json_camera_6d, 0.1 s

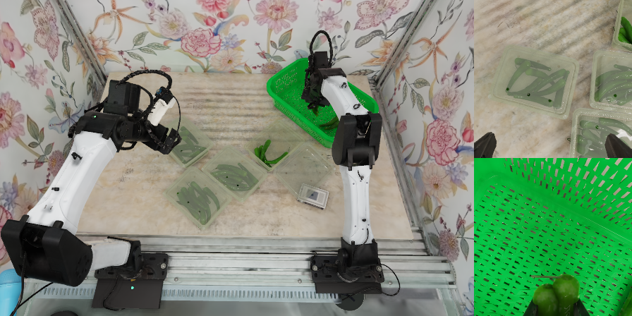R 297 -219 1083, 20 6 98, 93 31 -21, 26. L -199 -71 801, 33 -3 94, 83 49 -27, 89. Camera 885, 1 -51 -86
{"right": {"position": [0.297, -0.219, 1.083], "rotation": [0.311, -0.950, -0.008, 0.929, 0.306, -0.208], "gripper": 0.026}, "left": {"position": [-0.199, -0.071, 0.801], "rotation": [0.450, -0.874, -0.183, 0.831, 0.485, -0.271], "gripper": 0.089}}

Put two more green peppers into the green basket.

{"right": {"position": [0.297, -0.210, 1.108], "rotation": [0.288, -0.958, 0.004, 0.945, 0.283, -0.166], "gripper": 0.024}, "left": {"position": [-0.198, -0.071, 0.801], "rotation": [0.451, -0.874, -0.183, 0.831, 0.485, -0.272], "gripper": 0.090}}
